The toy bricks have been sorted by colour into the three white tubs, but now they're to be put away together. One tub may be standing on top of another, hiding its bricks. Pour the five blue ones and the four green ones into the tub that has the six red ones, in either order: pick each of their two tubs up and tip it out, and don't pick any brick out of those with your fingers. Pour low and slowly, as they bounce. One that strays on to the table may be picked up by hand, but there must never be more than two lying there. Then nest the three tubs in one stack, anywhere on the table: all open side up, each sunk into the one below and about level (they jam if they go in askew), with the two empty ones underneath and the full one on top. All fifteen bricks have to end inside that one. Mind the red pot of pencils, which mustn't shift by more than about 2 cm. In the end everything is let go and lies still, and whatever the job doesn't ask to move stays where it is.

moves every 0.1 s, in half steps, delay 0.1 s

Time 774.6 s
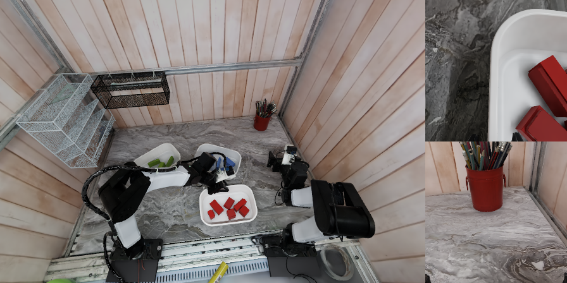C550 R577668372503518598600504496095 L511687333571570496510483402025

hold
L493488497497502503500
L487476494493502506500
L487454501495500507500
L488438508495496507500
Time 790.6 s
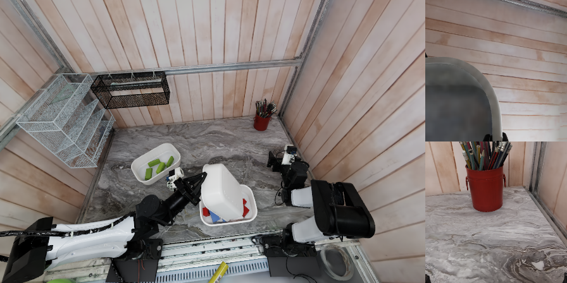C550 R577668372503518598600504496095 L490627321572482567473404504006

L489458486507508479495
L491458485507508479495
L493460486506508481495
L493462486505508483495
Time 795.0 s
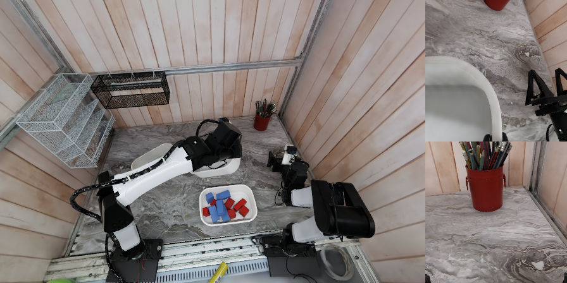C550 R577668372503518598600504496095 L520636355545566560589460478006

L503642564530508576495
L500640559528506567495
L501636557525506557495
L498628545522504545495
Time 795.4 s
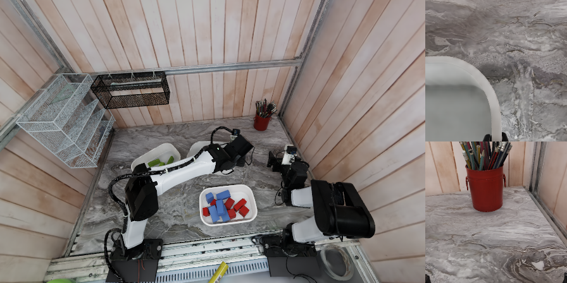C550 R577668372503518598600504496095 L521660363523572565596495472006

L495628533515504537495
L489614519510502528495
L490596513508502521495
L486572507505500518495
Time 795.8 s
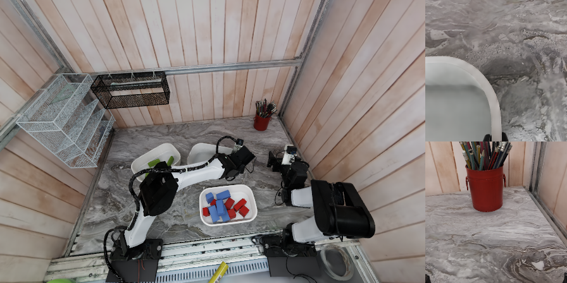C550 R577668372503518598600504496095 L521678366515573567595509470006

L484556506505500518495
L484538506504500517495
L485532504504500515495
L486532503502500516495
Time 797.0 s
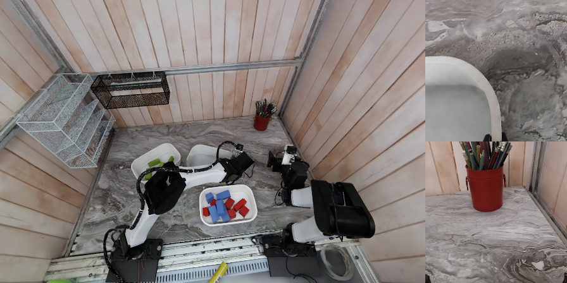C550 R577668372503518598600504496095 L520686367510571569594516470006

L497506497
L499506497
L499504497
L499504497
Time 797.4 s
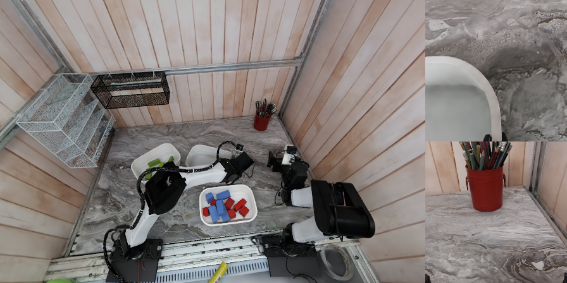C550 R577668372503518598600504496095 L519686367509572569594517470006

L499504497
L499504497
L499504497
L499504497
L499504497
L499504497
L499504497
L499504497
L499504497
hold
L499502497500500500520
L499502497500500500520
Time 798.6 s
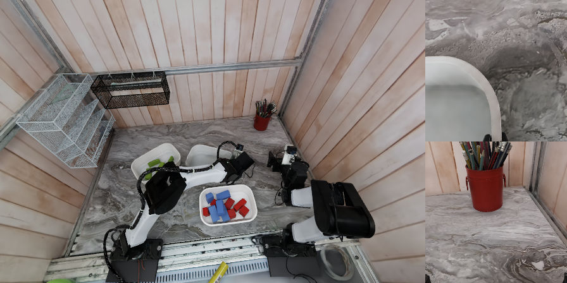C550 R577668372503518598600504496095 L519687367509572569594518470008

L501502498501500498515
L506492502
L509486504503500493500
L510484507503500493500
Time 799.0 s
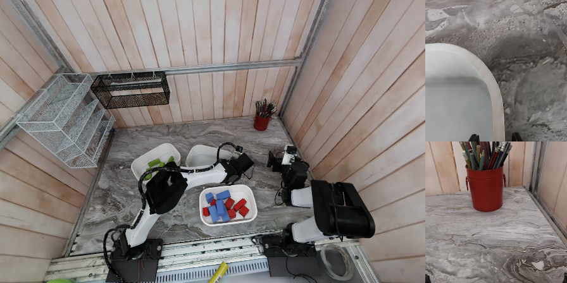C550 R577668372503518598600504496095 L518689366506574567593520469025

L510482507506500492500
L510482507505500493500
L507484505502500494500
L503486503
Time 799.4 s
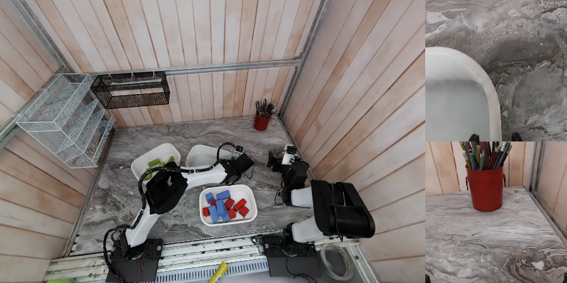C550 R577668372503518598600504496095 L519689367508573568593519469025

L504488502
L504488502
L503488503
L504488502
L501488503
L501488503
L501488503
L501488503
L501490503
L501492503
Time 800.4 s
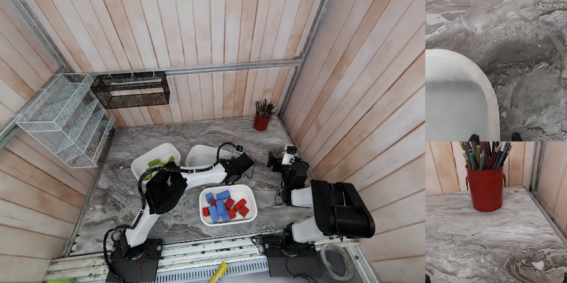C550 R577668372503518598600504496095 L519688367508573568593518469025

hold
hold
hold
hold
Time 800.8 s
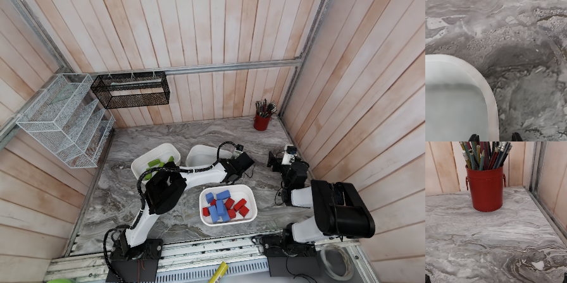C550 R577668372503518598600504496095 L519687367509572568594518469025

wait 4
L494488493498500504500
L492474488496500509500
L496448489498498506500
L503428493
L484434502503488499500
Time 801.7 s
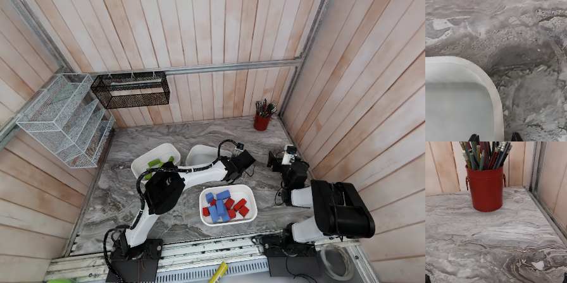C550 R577668372503518598600504496095 L519684367507574567593519469025

L460450511503480499500
L412476523501466503500
L378488534502456505500
L341494551501444507500
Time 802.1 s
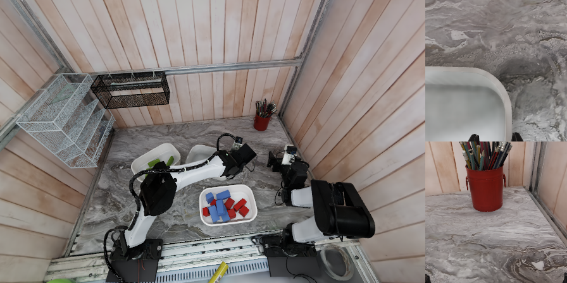C550 R577668372503518598600504496095 L516673367505573568596515477025

L319500554500438509500
L316506553500436509505
L316510547500438511505
L318512543498440510500
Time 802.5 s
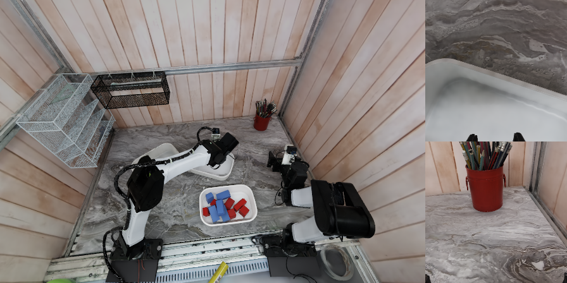C550 R577668372503518598600504496095 L494670376488573567599514503027

L320512542497440512500
L326512538497442512500
L334514535497446512500
L357512534498452510500
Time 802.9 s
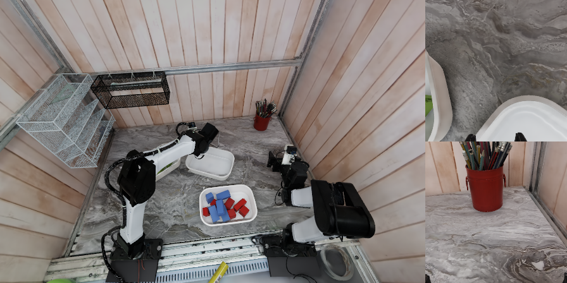C550 R577668372503518598600504496095 L464670386465574558592515537029

L375512533498458510500
L402518529498468510500
L420534524495474511500
L442548512490482513500
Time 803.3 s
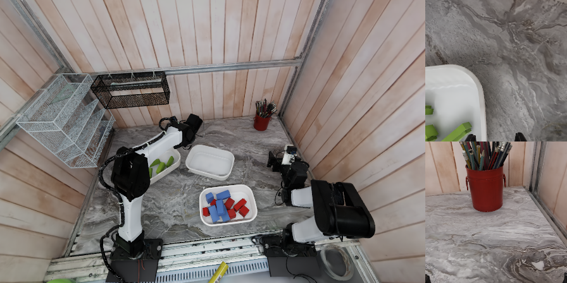C550 R577668372503518598600504496095 L446667392455573551582511556029

L456550505490488513500
L471544501490492513500
L479536498493494512500
L482536496492496514500
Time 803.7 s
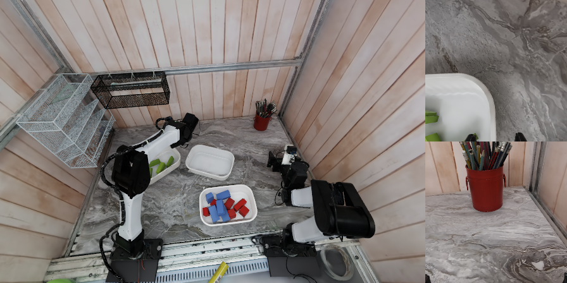C550 R577668372503518598600504496095 L442669394452573548579512560029

L482536496492496514500
L482536496490496513500
L482536496490496513500
L484532497491498511500
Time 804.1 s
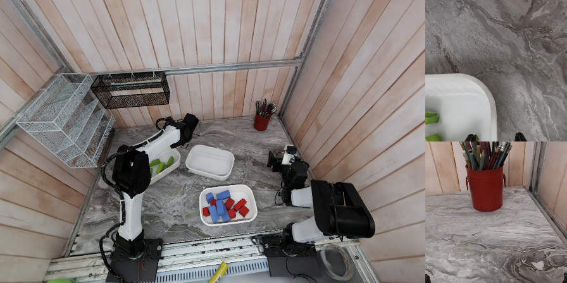C550 R577668372503518598600504496095 L441670394450573547578514561029

L488516497495498507500
L492502499
L496498498
hold
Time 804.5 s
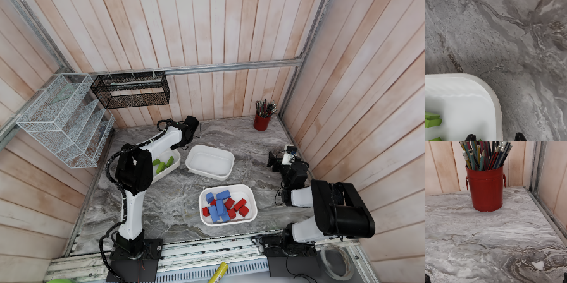C550 R577668372503518598600504496095 L439673394447572545577518561029

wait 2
L500514504503500499500
L502526510505500498500
L501546507
L501562507
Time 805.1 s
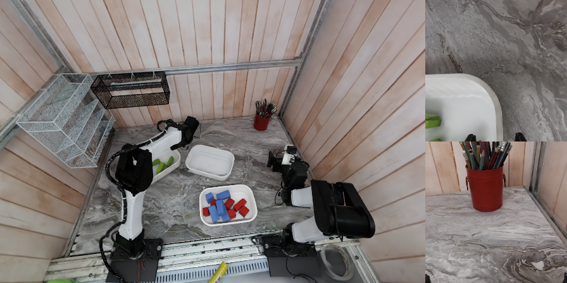C550 R577668372503518598600504496095 L439674394447572545577518561029

L499566502
L496564498500500500500
L495548496
L494534498500500500500
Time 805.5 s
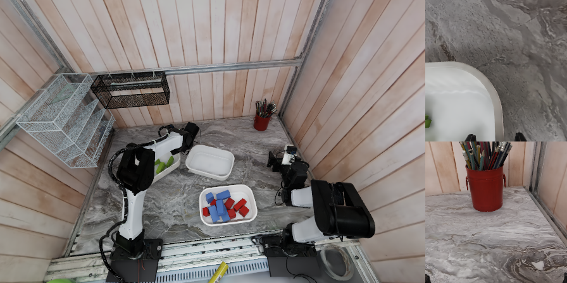C550 R577668372503518598600504496095 L438683393447572544577519561029

L498522499500500500490
L499514502500500500490
L502512501500502500491
L502512501
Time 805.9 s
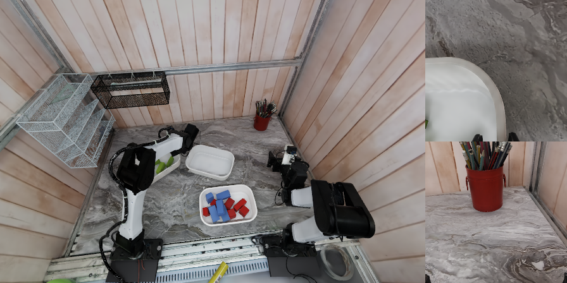C550 R577668372503518598600504496095 L438685393447572544576519562019

L500512500
L501512498
L501510498
L500506500
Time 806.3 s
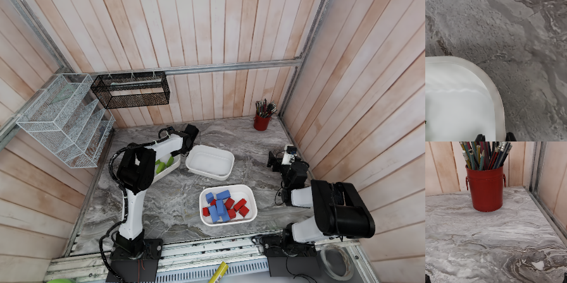C550 R577668372503518598600504496095 L438686393447572545577518562016

L500506500
L500504500
hold
hold
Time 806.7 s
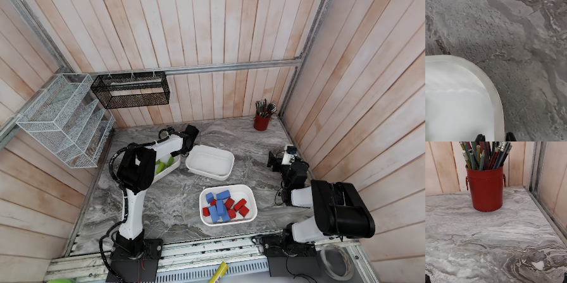C550 R577668372503518598600504496095 L438687393447572545577518561016

hold
L500500500500500500484
L500500500500500500484
L500500500500500500495
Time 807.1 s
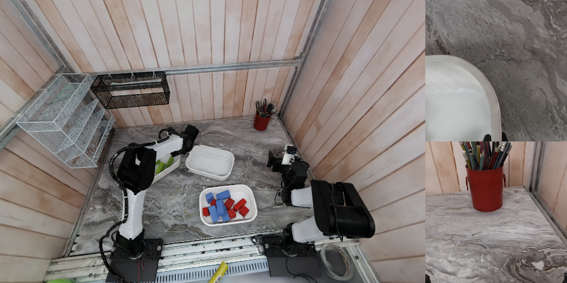C550 R577668372503518598600504496095 L438687393447572545577519561006

L500500500500498500495
L500500500500500500495
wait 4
L492474488493500506495
L484450478488500512495
L490406472490502513495
L498364471493502510495
L531338459502508505495
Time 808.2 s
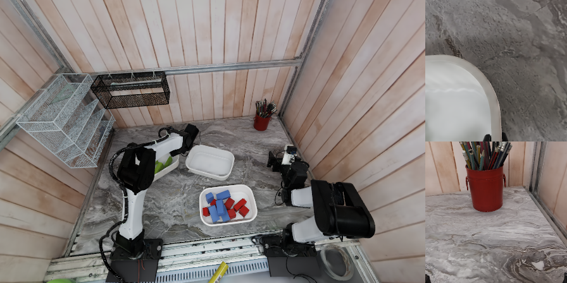C550 R577668372503518598600504496095 L437684391445573540576525560006

L556318446512512498495
L592334424517518492495
L609358414518520488495
L612386407517522486495
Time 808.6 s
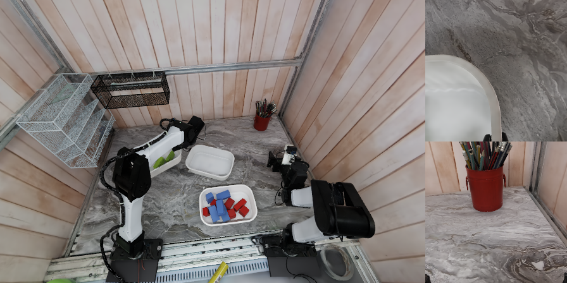C550 R577668372503518598600504496095 L448663384450572547581521554006

L611402405516520483495
L610406404516520479495
L610404404517520475495
L614400403518522469495
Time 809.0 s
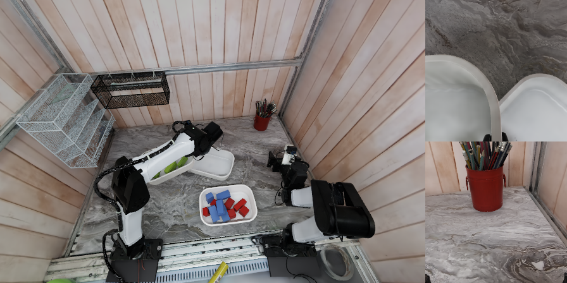C550 R577668372503518598600504496095 L469654370462573558590513542006

L615400402516522463495
L617402402513522460495
L618404403512522457495
L617406401509524454495
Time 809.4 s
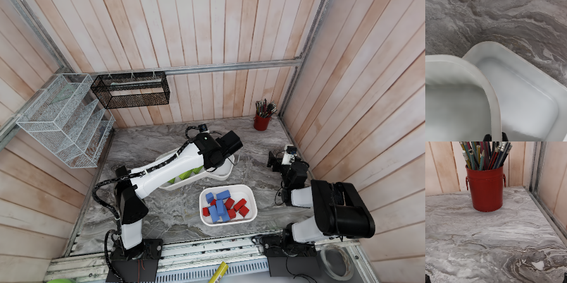C550 R577668372503518598600504496095 L490643356482572567596497529006

L618412399507524453495
L621416398504526451495
L626418400504526451495
L630426402500526450495
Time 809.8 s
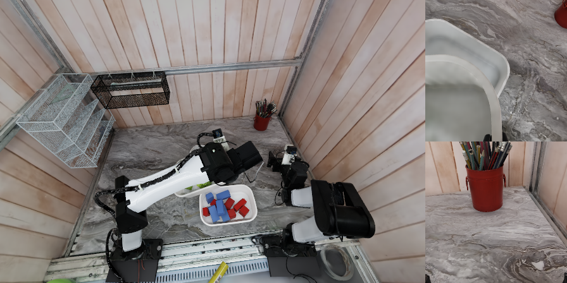C550 R577668372503518598600504496095 L510632341507570571596476514006

L636436402500528450495
L629446410497526453495
L621446417497524453495
L599458432497520457495
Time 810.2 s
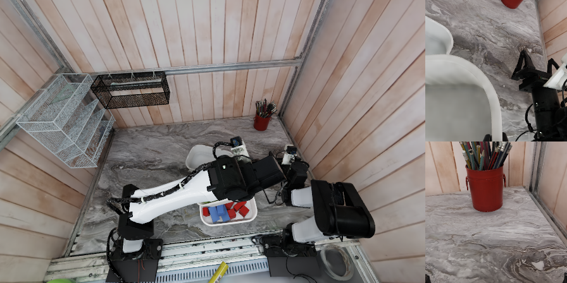C550 R577668372503518598600504496095 L527625327528566570591459502006

L578470442496516463495
L546484459498512475495
L525498474496508485495
L512492481496506489495
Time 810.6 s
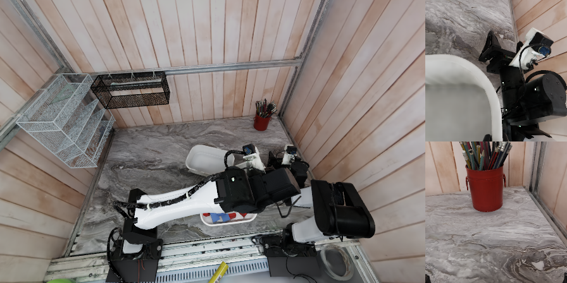C550 R577668372503518598600504496095 L540625319541562567586449495006

L509472484497504486495
L508462486498504484495
L508462486498504484495
L508462486498504484495
L508462486498504484495
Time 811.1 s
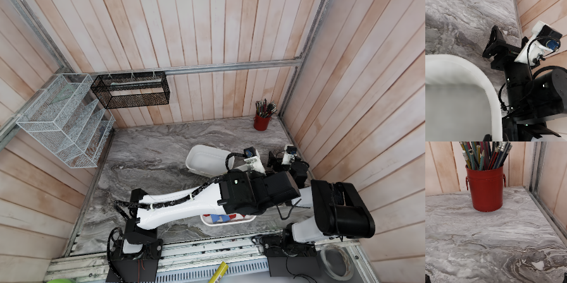C550 R577668372503518598600504496095 L540628319540563566586450495006

L506464487498504484495
L503466488499504487495
L499470493500502491495
L494482498
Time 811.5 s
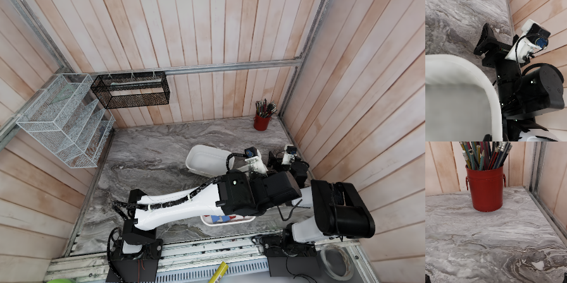C550 R577668372503518598600504496095 L541625317545561565583445494006

L497496501
hold
hold
L510480502499500482495
L521462502498500464495
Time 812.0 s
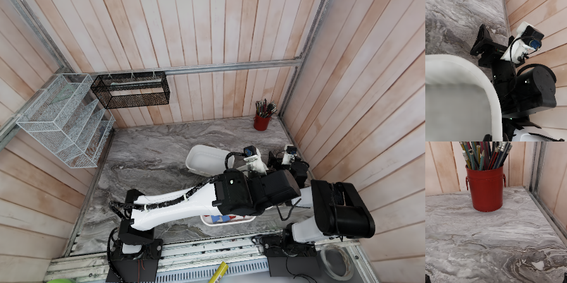C550 R577668372503518598600504496095 L541623317546560565582444494006

L514448502498500449495
L508438501497502437495
L495444502496502433495
L487448505496502433495
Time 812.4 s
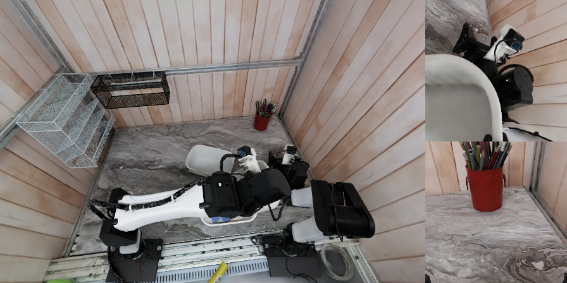C550 R577668372503518598600504496095 L541620316556553564573431494006

L480462511497500437495
L477470514497500442495
L476480511497500446495
L472484510497500451495
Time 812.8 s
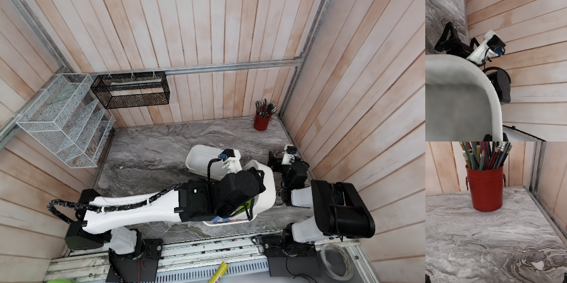C550 R577668372503518598600504496095 L533617316569537562551414495006

L474484510498500455495
L474484510499500458495
L474480509498500460495
L474482509499502462495
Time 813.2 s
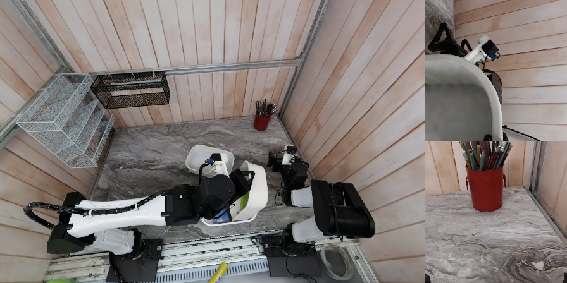C550 R577668372503518598600504496095 L527618316574526562536407497006

L473478508499502462495
L473478508498502464495
L471478507498502464495
L471480507499502462495
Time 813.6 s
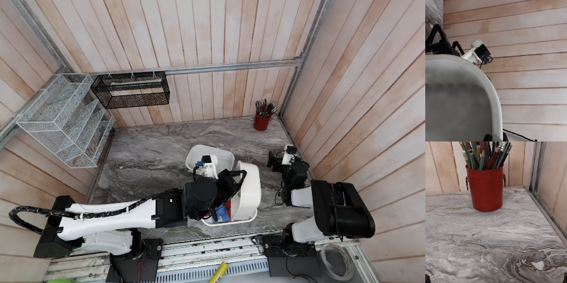C550 R577668372503518598600504496095 L521618317576517562524403498006

L469482506499502462495
L469484506499502462495
L470482504499502462495
L468480503499502462495
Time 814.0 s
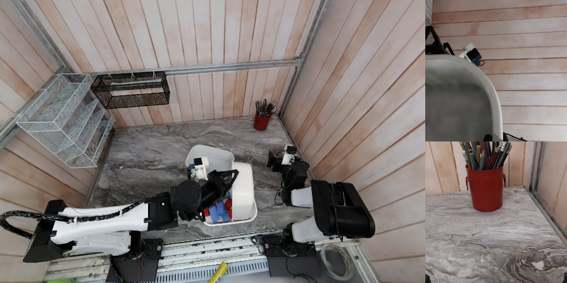C550 R577668372503518598600504496095 L515618318578508563511401499006

L468480503499504462495
L465482505501504463495
L465482505501504463495
L464484502500504461495
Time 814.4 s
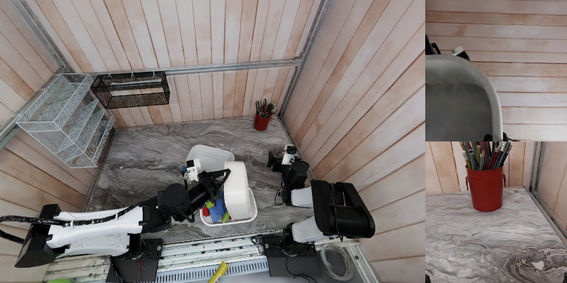C550 R577668372503518598600504496095 L508618318578498563497400500006

L462482501500504459495
L459482500501506457495
L454484500501506457495
L452484499500506454495
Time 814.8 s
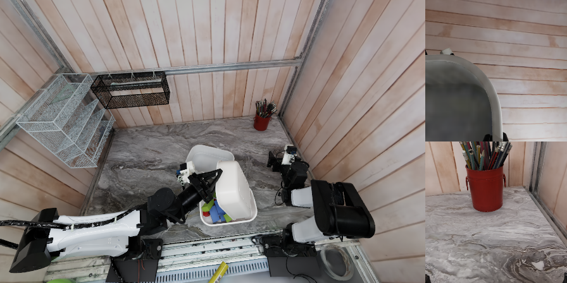C550 R577668372503518598600504496095 L502619319576487563482402501006

L457490499500504459495
L463498499500504465495
L474504500501504477495
L482510501500504485495
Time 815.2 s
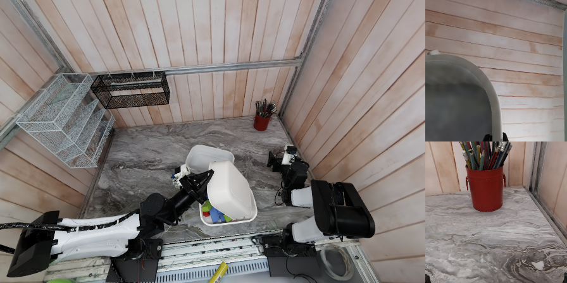C550 R577668372503518598600504496095 L495621320573477564469405502006

L492504499502504490495
L496500498501504492495
L499498497502504494495
L501502498502504494495
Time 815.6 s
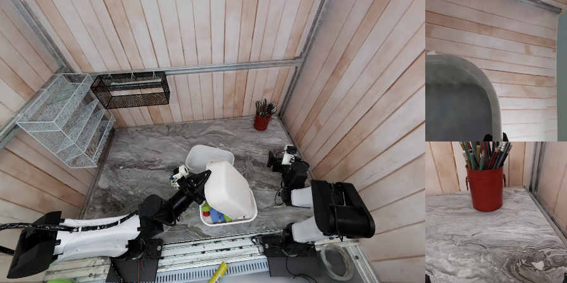C550 R577668372503518598600504496095 L494621320572475564466406502006

L501502498502504496495
L501504498502504496495
L503506499
L503506499
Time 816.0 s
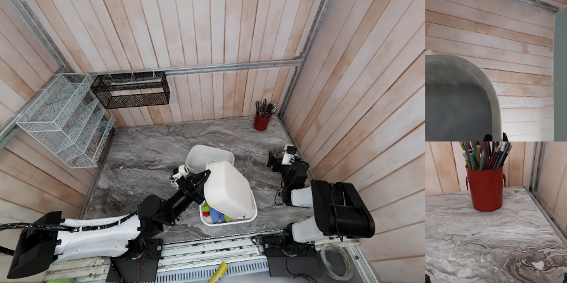C550 R577668372503518598600504496095 L494621320572473563464407502006

hold
hold
hold
hold
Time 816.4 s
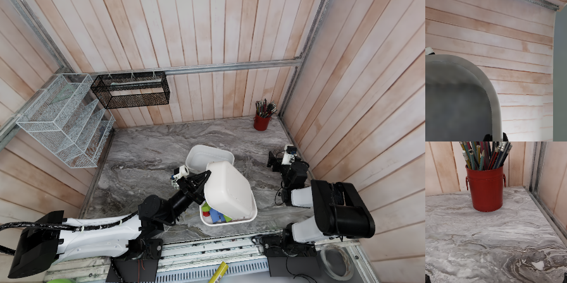C550 R577668372503518598600504496095 L494621320573473563463407502006

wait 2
L512514503498502514495
L522526505496506529495
L529524513495510546495
L533506519498512554495
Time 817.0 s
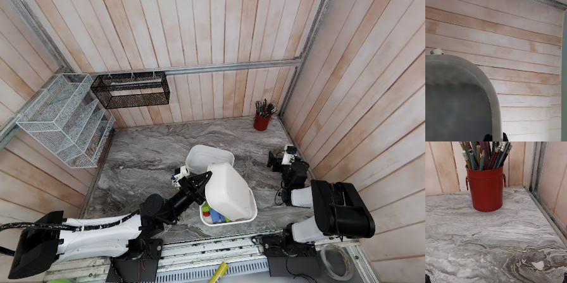C550 R577668372503518598600504496095 L495625321576479562470405504006

L536482529504514565495
L538482532507516575495
L541494542508516586495
L544514545509516594495
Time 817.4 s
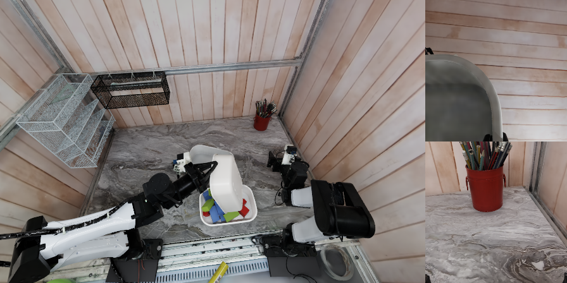C550 R577668372503518598600504496095 L500617327581497559494400502006

L542542549511516601495
L536556548512516603495
L529554548514516604495
L523546547514514602495
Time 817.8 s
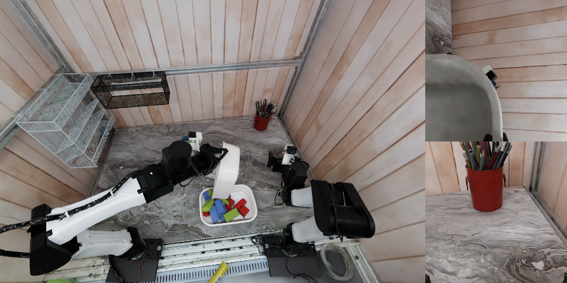C550 R577668372503518598600504496095 L509616338578527556535407496006

L516548548520514600495
L509554550522514599495
L500574555526510601495
L498586560528510602495
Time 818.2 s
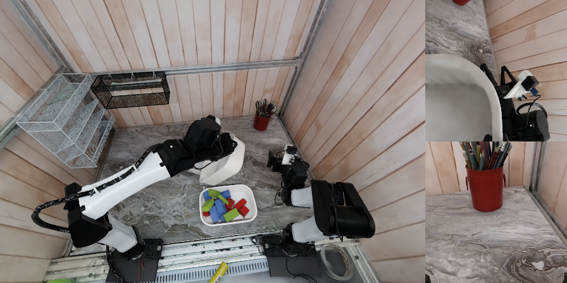C550 R577668372503518598600504496095 L517620348566552554569429485006

L496598564529508598495
L495600566532508592495
L486606557530508587495
L481604548528508582495
